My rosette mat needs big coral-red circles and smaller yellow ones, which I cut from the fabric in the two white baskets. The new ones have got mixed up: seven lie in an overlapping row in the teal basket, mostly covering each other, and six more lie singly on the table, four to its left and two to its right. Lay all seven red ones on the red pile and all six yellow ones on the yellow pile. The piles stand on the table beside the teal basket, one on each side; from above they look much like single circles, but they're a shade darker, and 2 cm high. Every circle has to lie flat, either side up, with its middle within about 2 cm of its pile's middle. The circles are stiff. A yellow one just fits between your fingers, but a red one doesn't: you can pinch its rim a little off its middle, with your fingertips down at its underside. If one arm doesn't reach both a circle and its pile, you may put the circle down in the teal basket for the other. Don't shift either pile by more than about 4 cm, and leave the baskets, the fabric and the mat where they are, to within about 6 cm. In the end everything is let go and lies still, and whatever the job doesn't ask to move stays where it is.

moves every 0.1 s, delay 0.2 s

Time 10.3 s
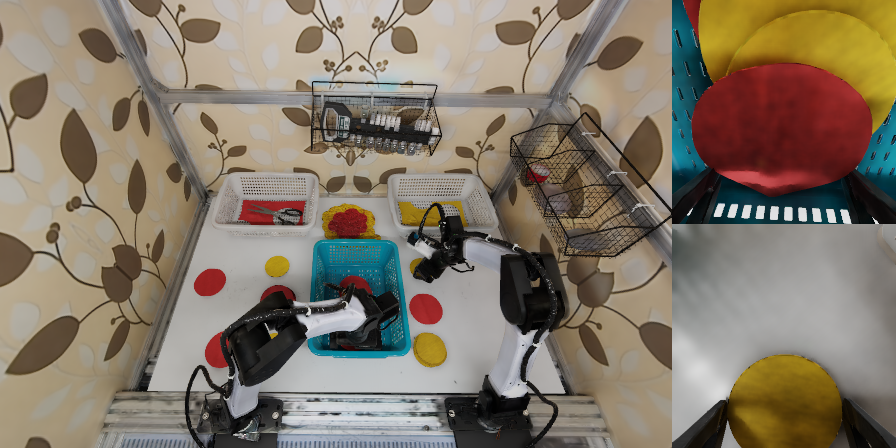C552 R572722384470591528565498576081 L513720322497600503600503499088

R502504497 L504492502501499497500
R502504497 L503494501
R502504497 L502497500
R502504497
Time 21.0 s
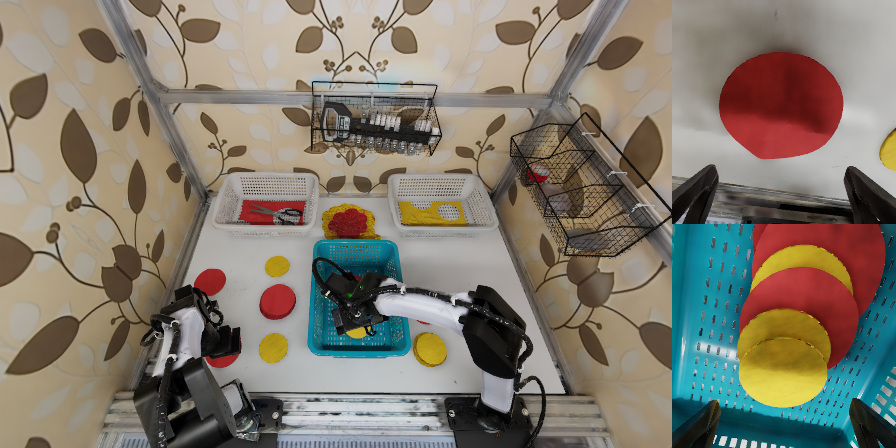C552 R517711334501598520595493529092 L424714311503600495597498524092

R503506496498500497500
R502502497
R501500498
hold
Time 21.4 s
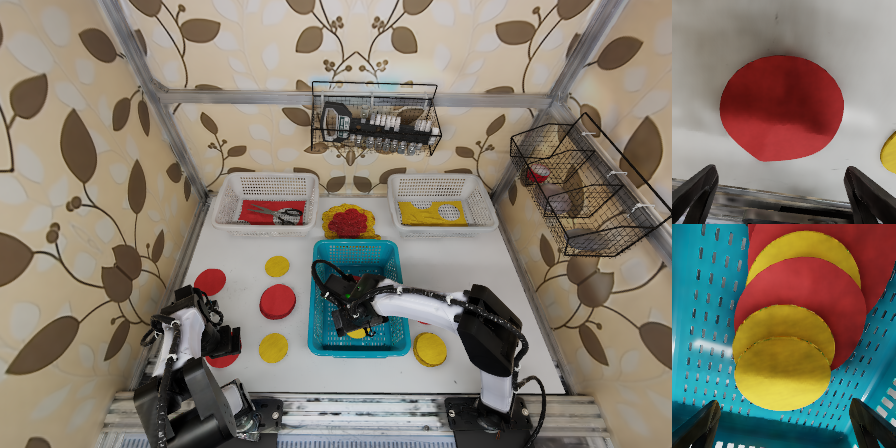C552 R518714333502598518595492530092 L424715311503600496597498524092

hold
hold
hold
hold
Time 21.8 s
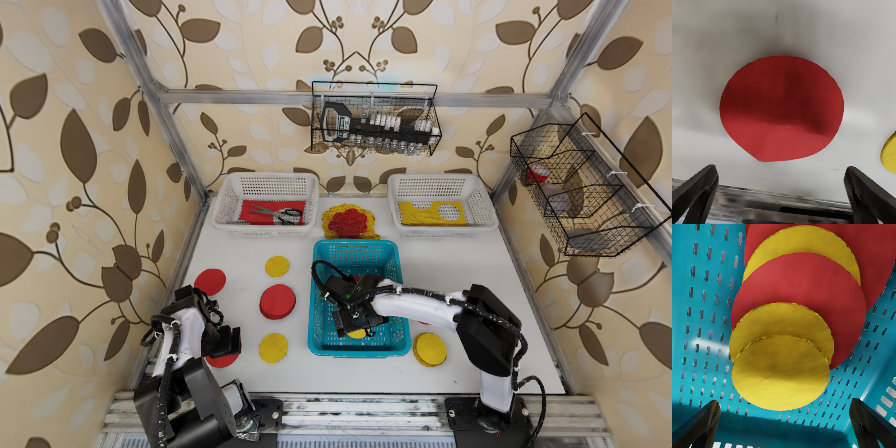C552 R518714333503598517595492530092 L424715311503600496597498524092

R498503501501500502500 L502506499500494500500
R498507501502500502500 L503511499500490500500
R498510501502500503500 L504514499500487500500
R498508501502500503500 L503510501500488501500
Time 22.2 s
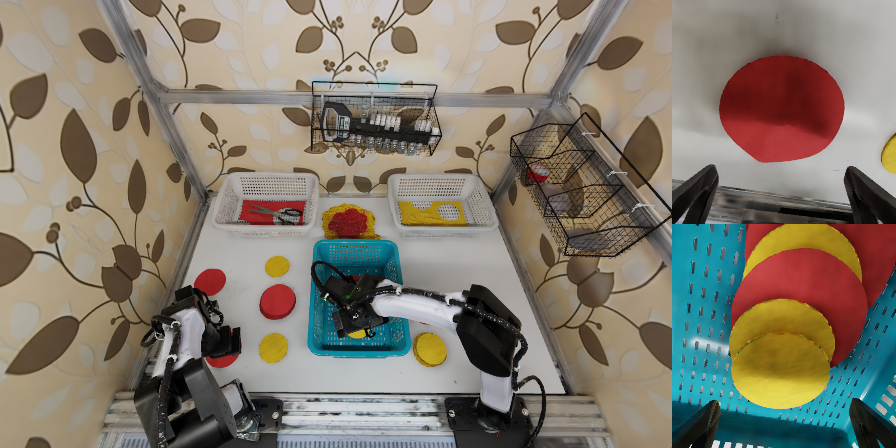C552 R518714333504598517595491530092 L424715311503600496597498525092

R496507503502500503500 L501509503501491501500
R495506505502500503500 L500509503501494500500
R496507505502500502500 L500509503500496500500
R498509504 L500509502
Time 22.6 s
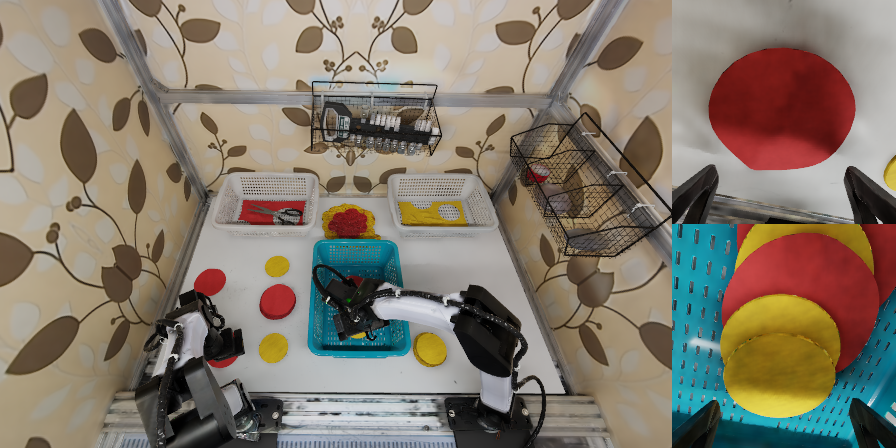C552 R519717332503598517595492530092 L425719310503600496594499534092

R499510504 L500508503
R500509504 L500507502
R500508504 L500506501
R500506504 L500505501
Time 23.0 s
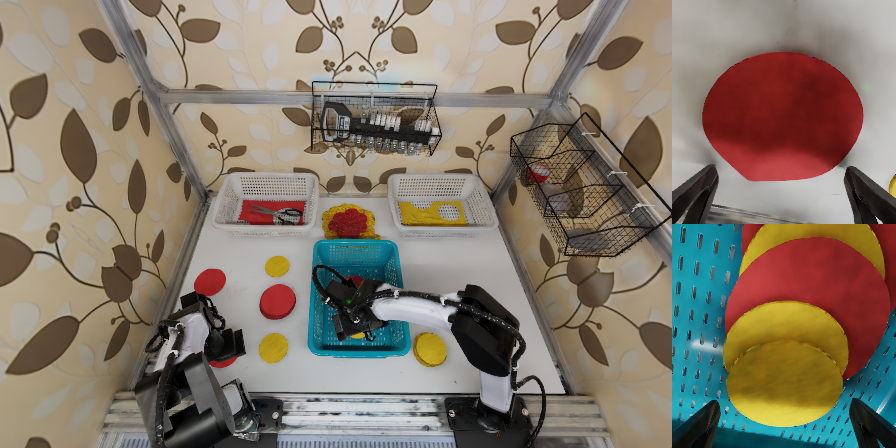C552 R518719332502598518595493530092 L425721310503600497593499536092

R500504504 L500504501
R500503504 L501503501
R500503503 L501502500
R501503503
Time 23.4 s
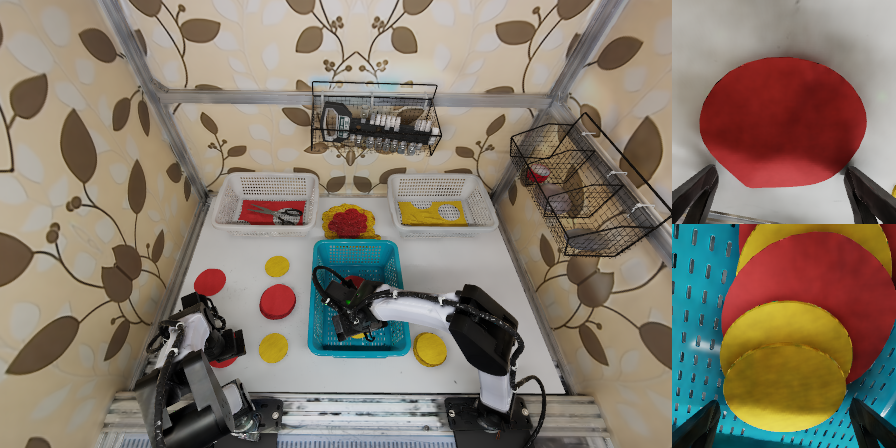C552 R518720332502598518595493530092 L425722311502600497593499536092

R501503503
R501502503
R500501502
hold
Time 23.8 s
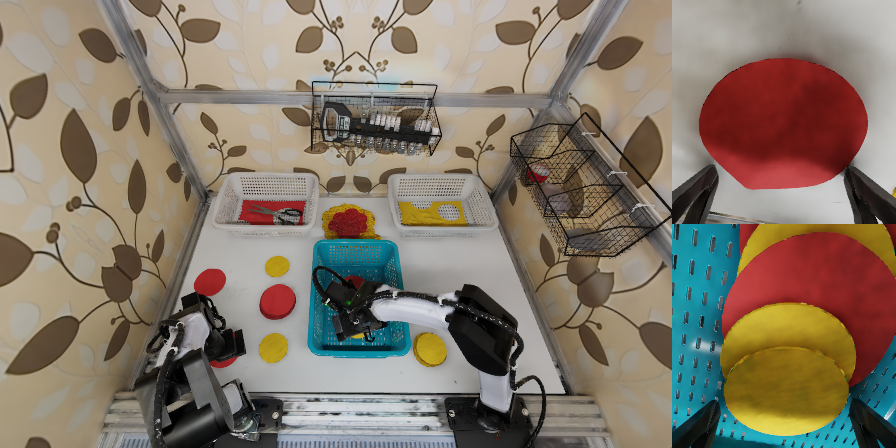C552 R518720333502598518595493530092 L425722311503600497593499537092

hold
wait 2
R501500500500500500495 L500501500500500500495
R501500500500500500495 L500501500500500500495
R501499500500500500494 L500501500500500500494
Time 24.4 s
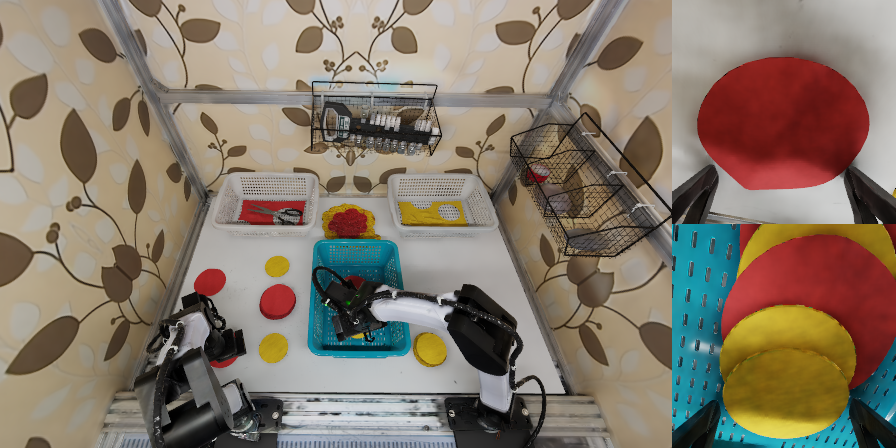C552 R518720333502598519595493530092 L425722311503600496593499537091

R500499500500500500494 L500501500500500500494
R499499500500500501494 L500501500500500500494
R499499501500500501494 L500501500500500500495
R499499501500500501494 L500501500500500500507
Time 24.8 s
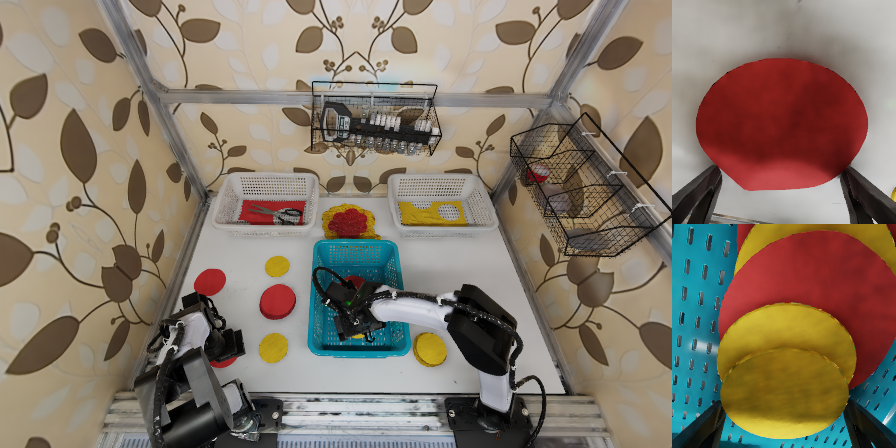C552 R518721333502598519595492531083 L425722311503600496593499537087

R499499500500500500494
R500499500500500500495
R500499500500500501495
R499499500500500501507
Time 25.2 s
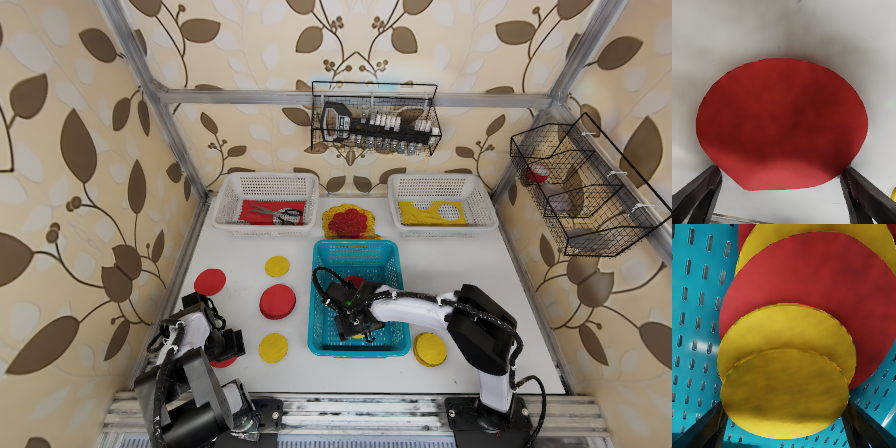C552 R518721333502598519595492531080 L425722311503600496593499537087

R500492499 L500495499
R500485497 L500488499
R502462495 L504476504
R505439494 L508464509
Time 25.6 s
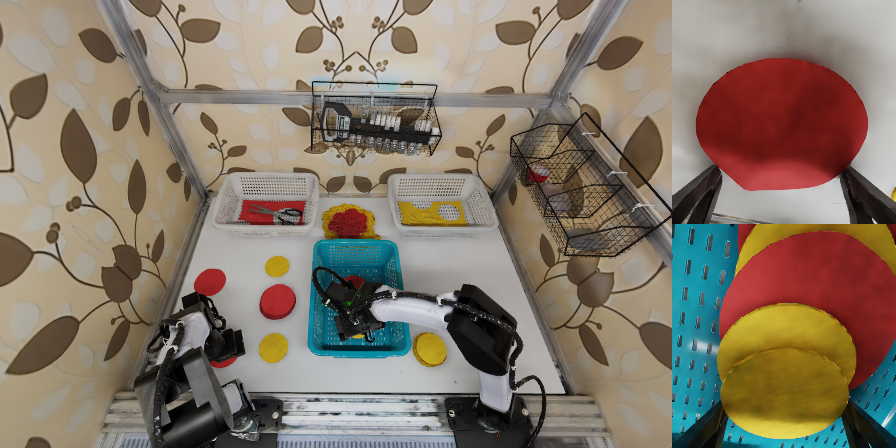C552 R518721333502598519595492531080 L425722311503600496593498537087

R509428495 L511462516
R514430495501499503500 L514467516
R522442492500498500500 L517475513499499499500
R521463491498497498500 L513482507
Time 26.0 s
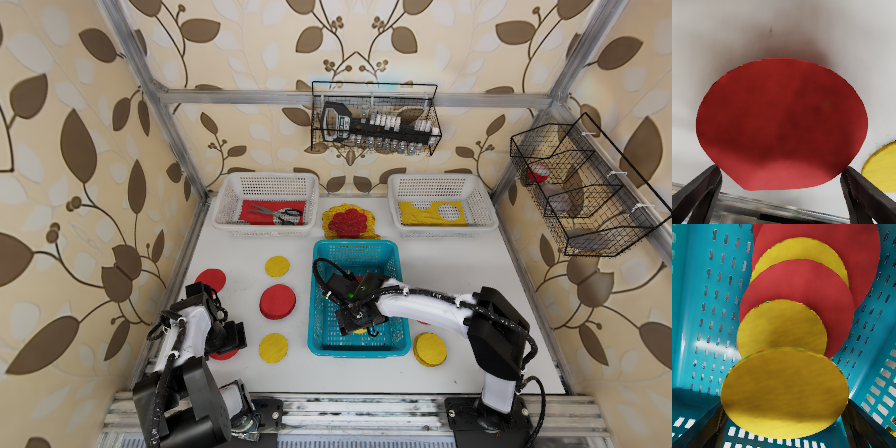C552 R518707333500598520595494531080 L427715315502600497594499535087

R527469491498497498500 L514484511
R532470491499496500500 L516486515
R537465489499495501500 L519486521
R530472489499495501500 L514487518
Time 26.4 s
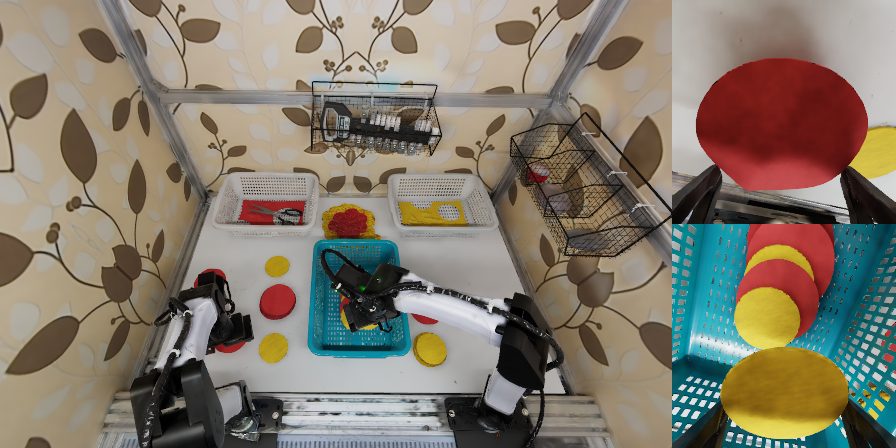C552 R524696331500598520594493533080 L432711318502600496594500534087

R532481487499494501500 L514488518501497500500
R536490484498494500500 L516489520501498499500
R543492482498493501500 L519488524
R531489486499495502500 L514489519
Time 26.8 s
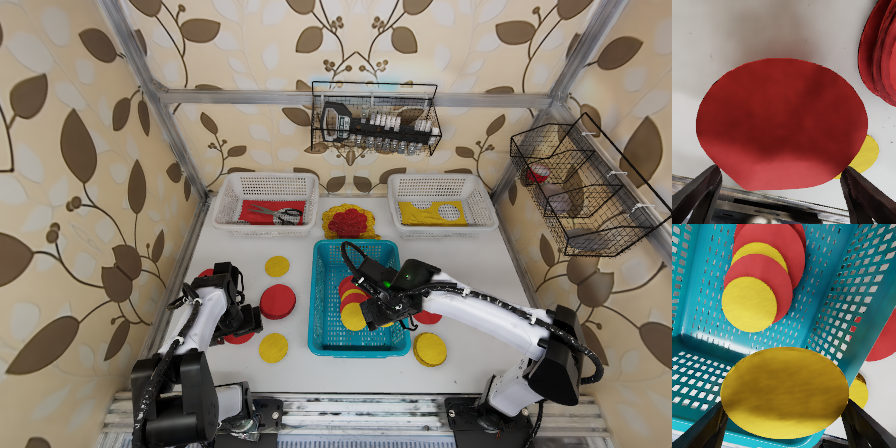C552 R534688329498598521593494537080 L437709323502600495594500533087

R530492486499494503500 L514489520502498500500
R533498485499493503500 L516489521
R540503483498493502500 L518489526501499500500
R529499487499494503500 L514490520
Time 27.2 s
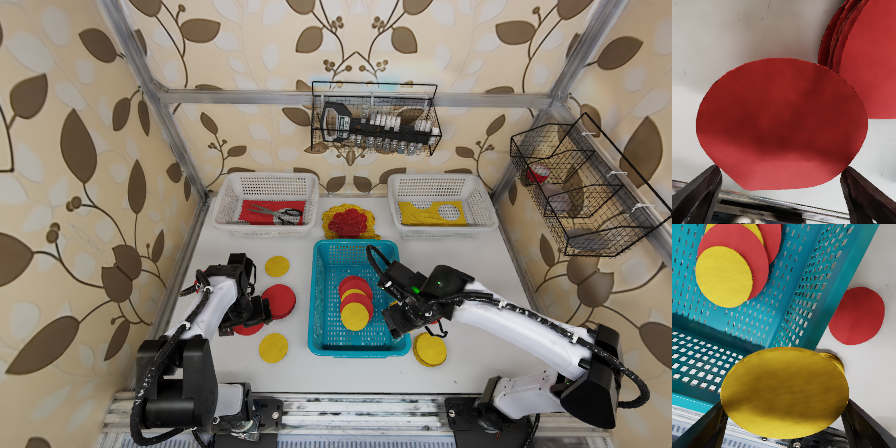C552 R544686325497598521591494540080 L442708328502600495595500533087

R525503487500493503500 L513491520
R527512487499493503500 L515491520501499499500
R534519485499493503500 L519491525
R522511489500494504500 L515491519
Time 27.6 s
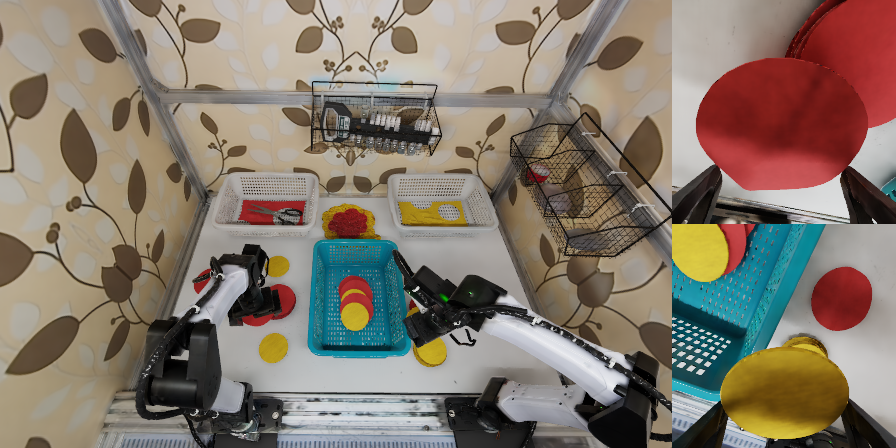C552 R557688320496598520589495545080 L448708335502600494595500532087

R511517494501494504500 L514494517
R506526497501495504500 L513497516
R505530498500496503500 L512497517502499499500
R501527501501498504500 L512500517
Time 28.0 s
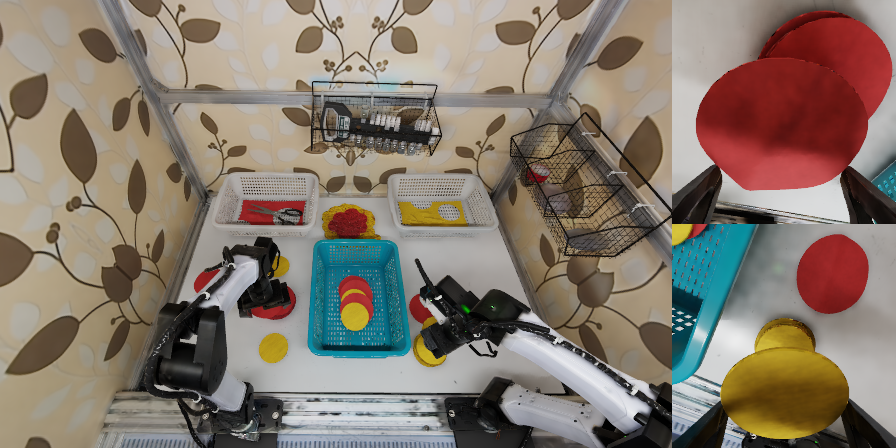C552 R567695317495598519588496547080 L453708340502600494595500531087

R493521505503498506500 L510501516503500499500
R491516506503498506500 L508500514
R491514505503499505500 L506501513
R491512506503499505500 L505501512503499499500
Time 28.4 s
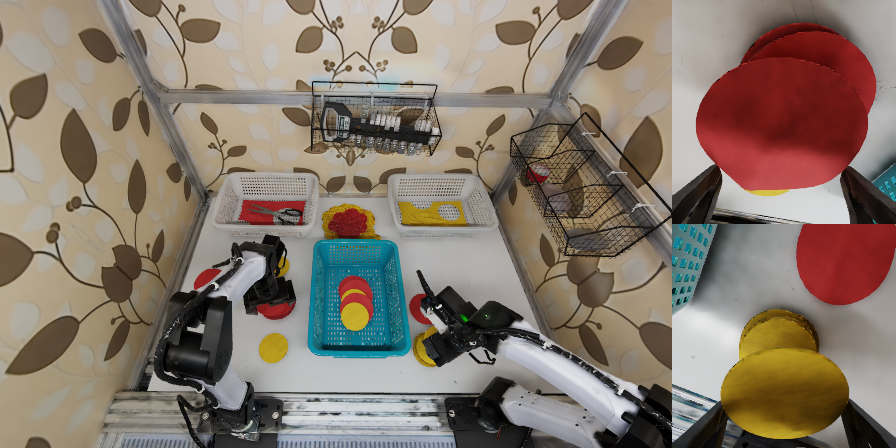C552 R570705315496598517587496549080 L456710343502600493595500531087

R492510504502499504500 L504500511503499499500
R493510503501499504500 L503501509
R493508503501499504500 L502501507
R494507502501500504500 L502501505
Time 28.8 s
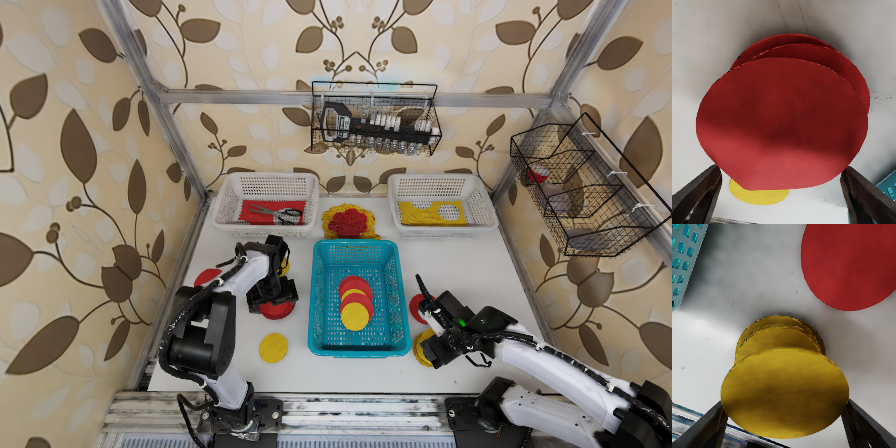C552 R569709316494598518587496549080 L457712344502600494595500532087

R495507502500500503500 L501502503
R495506502500500503500 L501504501
R495506501 L501504500
R495505501 L501504500
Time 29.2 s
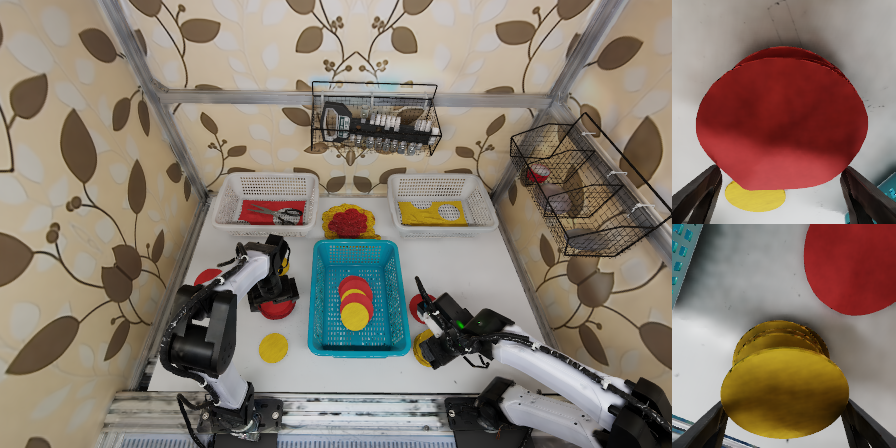C552 R569712316493598519587496550080 L458713346502600496595499532087

R495504501500500503500 L501502500
R495503501 L501502500
R495501500
R496500500
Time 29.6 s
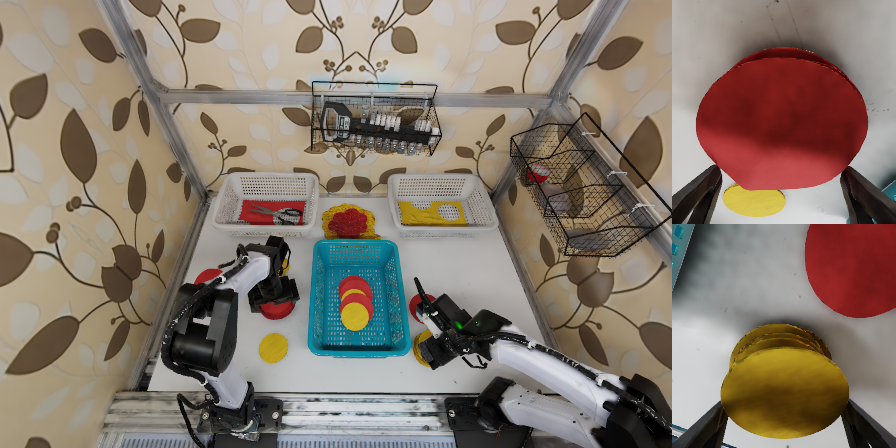C552 R569714316493598519587496549080 L458715346502600496595499532087

R496500500
R496500499
R497500499
R498500499
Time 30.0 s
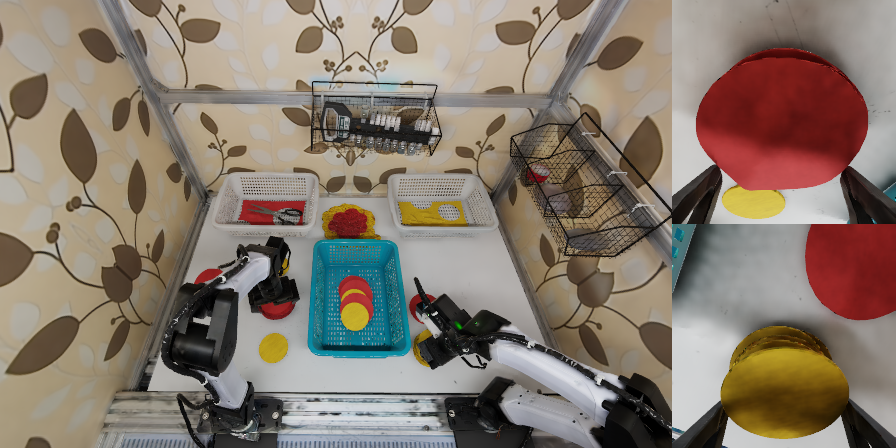C552 R568714317493598520587497549080 L458715346503600497595499532087

hold
hold
hold
hold
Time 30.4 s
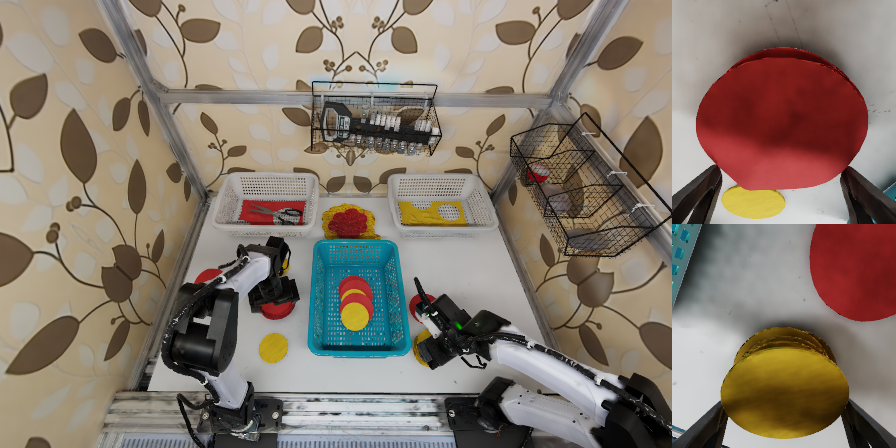C552 R568714317492598519587498550080 L458715346503600496595499532087

hold
hold
hold
hold
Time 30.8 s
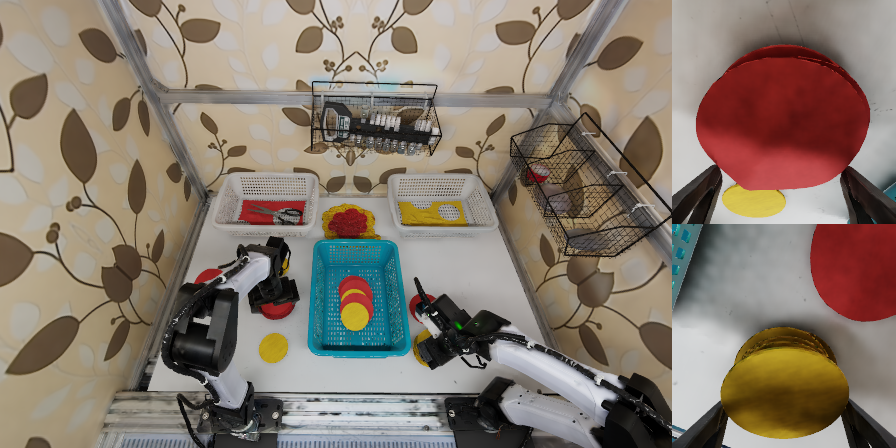C552 R568714316491598519587498550080 L458715346503600496595499532087

L500499502
R500499500500500500514 L500498502500500500514
R500499500500500500513 L500498502500500500506
R500499500500500500508 L500497502501500500505
R500498500 L500498501
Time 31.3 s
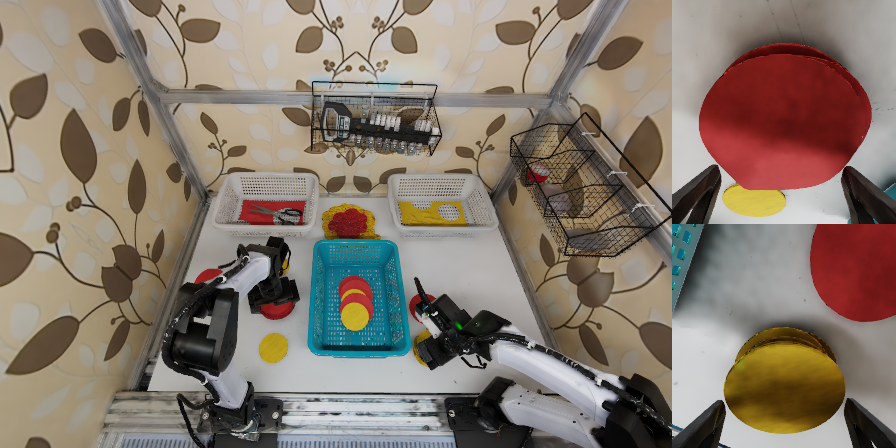C552 R568714317491598519587498550085 L458715345502600495595499532088

R500494500 L500496500
R500489500 L500493500
R500481500 L500488500
R499472502 L500483501
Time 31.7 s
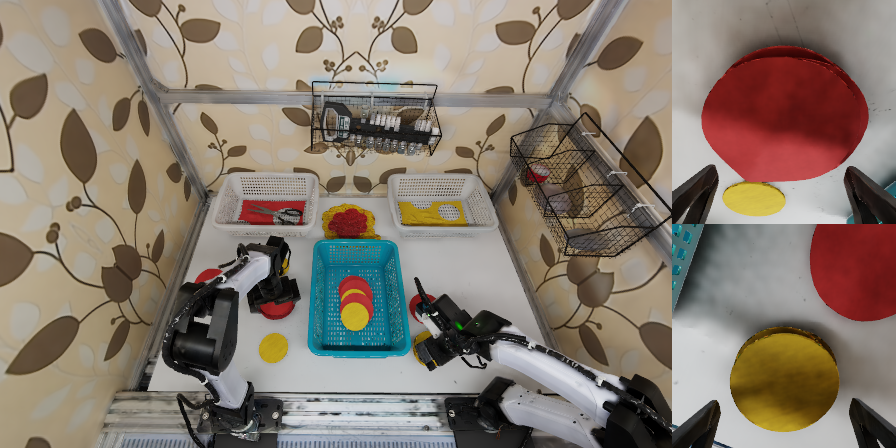C552 R568714316491598519587498550092 L458715346502600495595499532092

R498462506502499501500 L497481502
R499457508 L495481501
R501455509502498500500 L493480501
R503468504 L494484500
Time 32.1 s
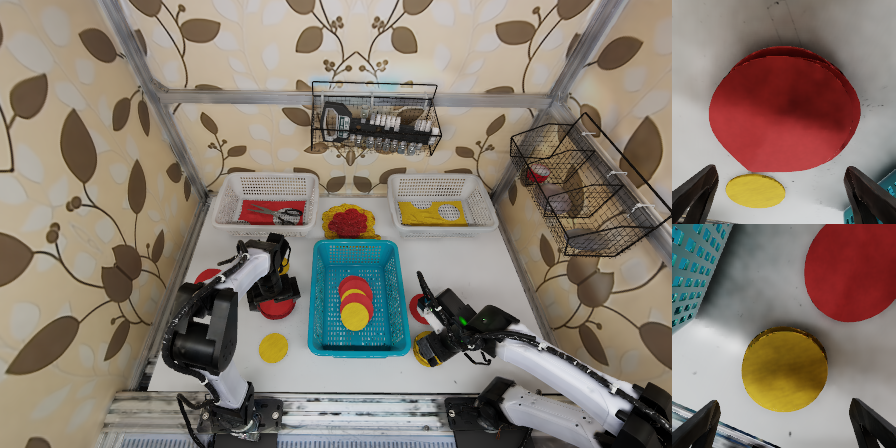C552 R567706318490597521587498549092 L458712346502600494595500532092

R494474504501497498500 L481486504
R485476506502496498500 L469489507
R476470513504496499500 L461489511
R467475516506496501500 L459491512502502500500
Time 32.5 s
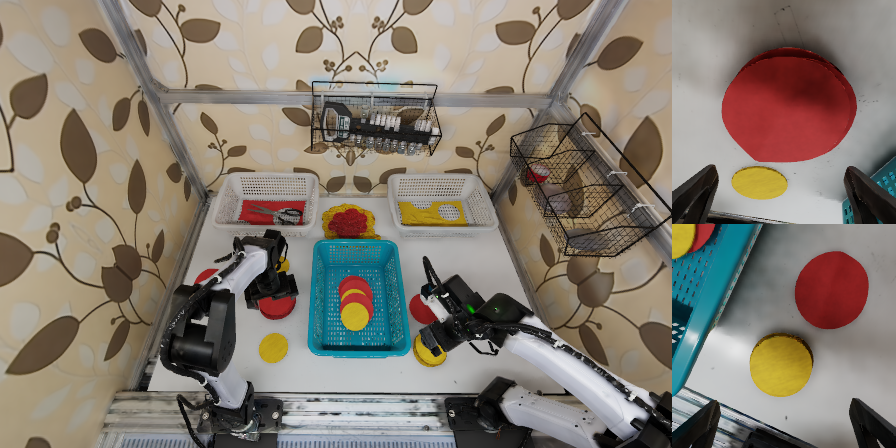C552 R566695321489597524587498550092 L455709347503600494595499533092

R463484516507498500500 L461494511501504501500
R460491515507498500500 L460497510500504501500
R470493514506500501500 L472499506499504501500
R467494517508501503500 L471499506500504501500
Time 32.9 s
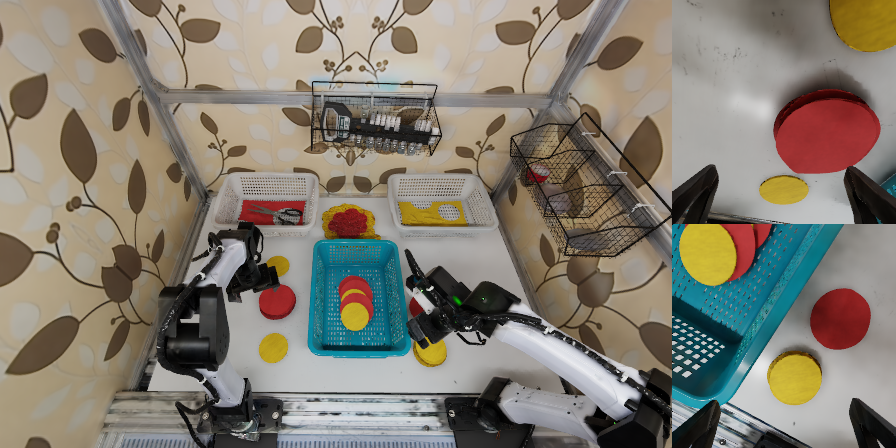C552 R556689324487596526583496556092 L443706351504600497594497535092

R463496519510501503500 L468499507500504501500
R453498520511499503500 L460499509500503501500
R463497518509500503500 L469499507
R463499519509500504500 L470499506500504501500
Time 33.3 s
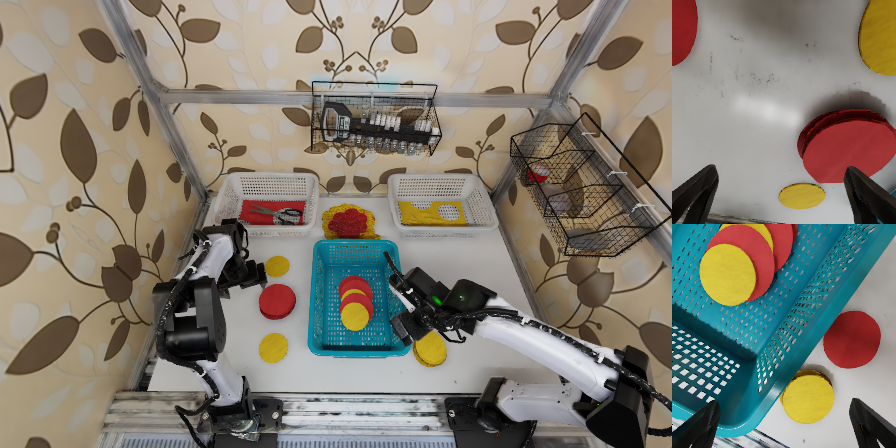C552 R548689326486595529582494557092 L435706353504600496594497534092

R462502519510500505500 L469499506499504501500
R453507519511498504500 L461500509499503501500
R463505516509499504500 L468501505
R463507518509499504500 L471504503499503501500
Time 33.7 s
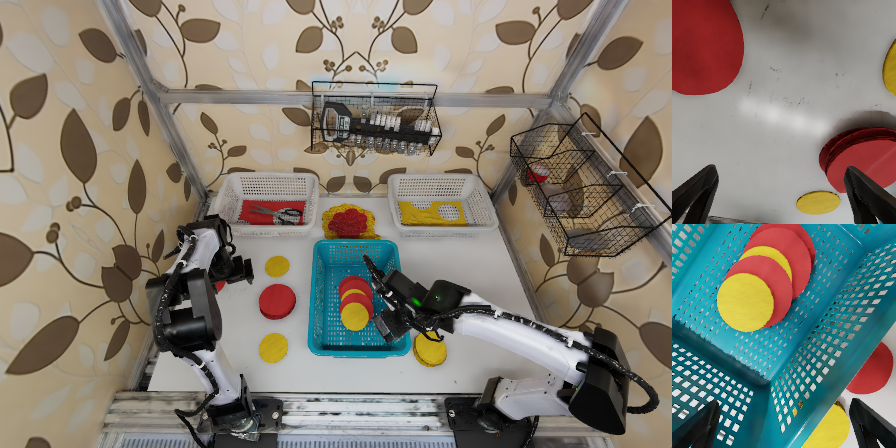C552 R536693330485593534581492559092 L424706357505600496594497534092

R463509519510500505500 L471505503499503501500
R457516519510499505500 L465507507
R465512515509499504500 L470506505
R471513515508500505500 L476508503
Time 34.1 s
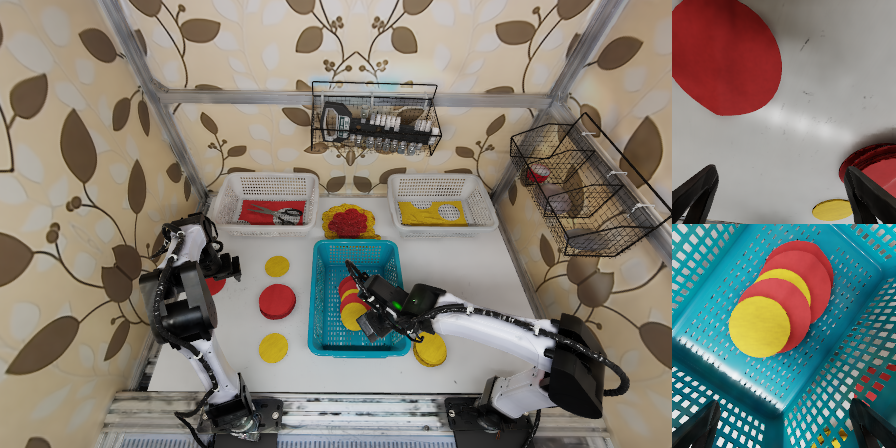C552 R527698333483591538579489560092 L415707360505600496594497534092

R477512515508500505500 L482508503500503501500
R479517513507500503500 L482509504
R484521510505500501500 L482509504
R486519507504499500500 L483508504
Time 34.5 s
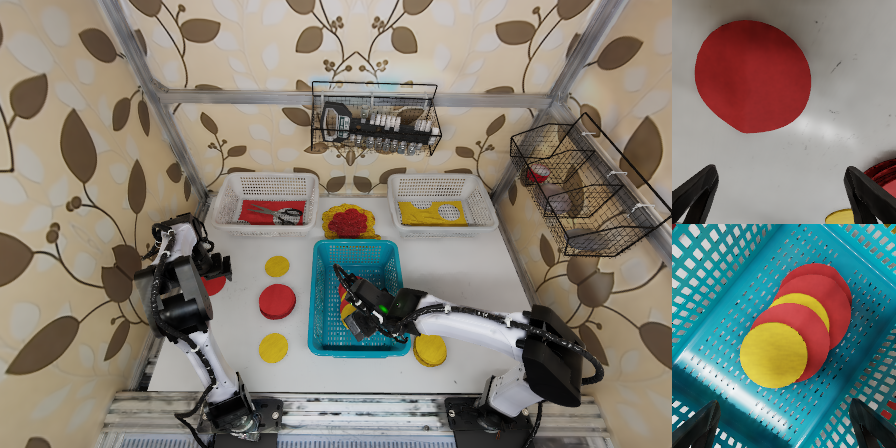C552 R520703337480588543579489560092 L408710361505600495594497533092

R488515507504499501500 L485506505
R489512506504499501500 L486505505502501502500
R492512505504499500500 L489505504502501502500
R494512504504499500500 L491507503
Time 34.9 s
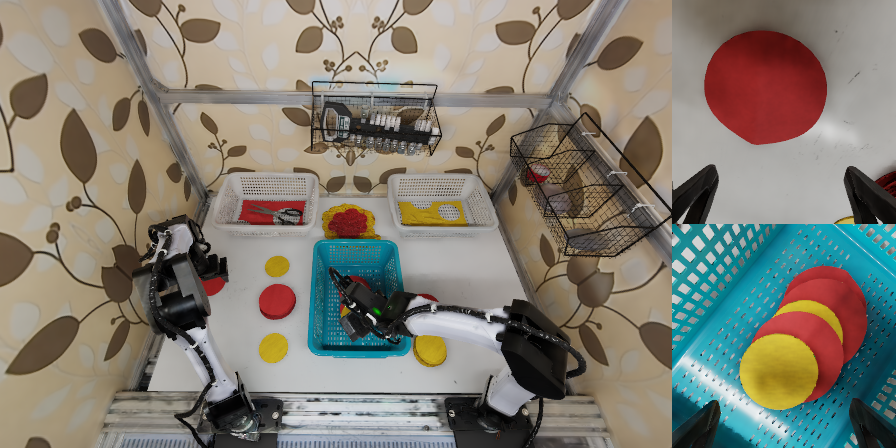C552 R517708338479587544579489560092 L405712362505600494594497533092

R496513504503499499500 L492508502
R496513503503499499500 L493511501
R496510504503499499500 L494510499
R497508503503499499500 L495509498
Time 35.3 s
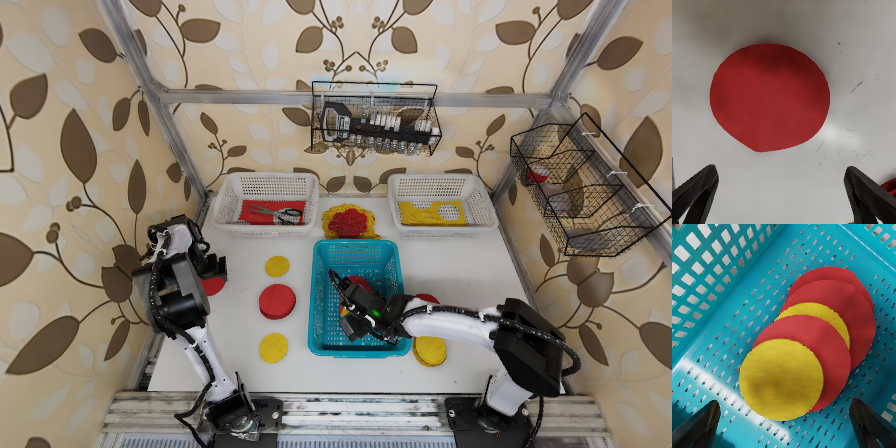C552 R516711339478587545579489560092 L404713363505600496595497533092

R497505503503499499500 L496508496
R497505503 L496507495
R498505502 L496507495
R499505502 L496507495
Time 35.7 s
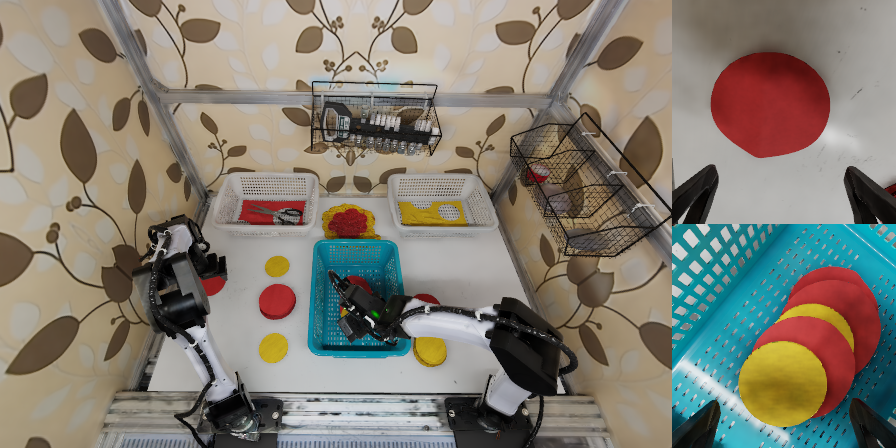C552 R516712339477586545579489560092 L404713364504600497595497532092

R499505501 L496505496
R499503500 L497503498
L499502500
L500501500
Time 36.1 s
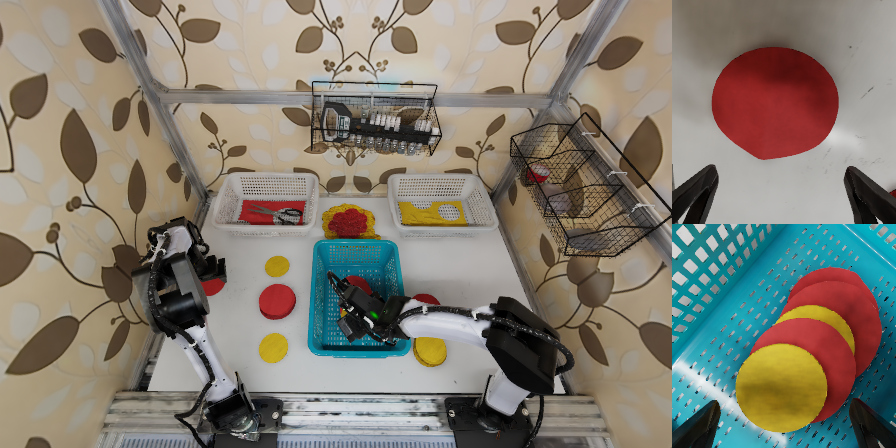C552 R516713340478586546579488560092 L403715363504600496595497532092

hold
hold
hold
hold
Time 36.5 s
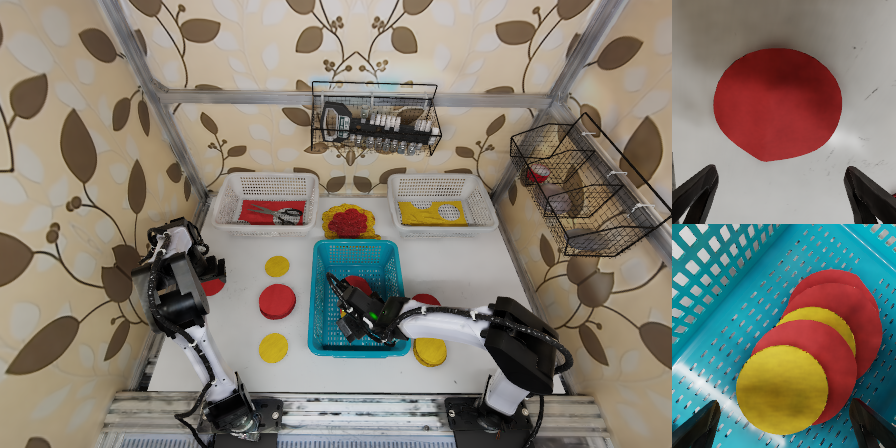C552 R516713340478586547579487560092 L402715362504600496595498532092

R499505500501500501500 L499503500500504500500
R498510501503500503500 L497507500500509500500
R498513502503500503500 L495510500500512500500
R498512503502500502500 L494511500500514500500
R495505505502500502500 L494507500500511500500
R495501505502500503500 L496506501501507501500
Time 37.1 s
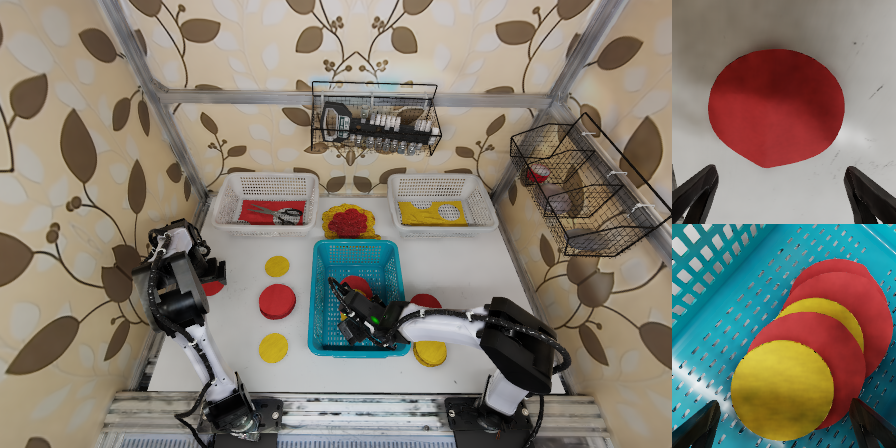C552 R516717339478585548578486560092 L402717362504600495597498525092

R497501504 L498506501501504501500
R498503504 L499507501
R499503503 L499506502
R499503503 L499506502
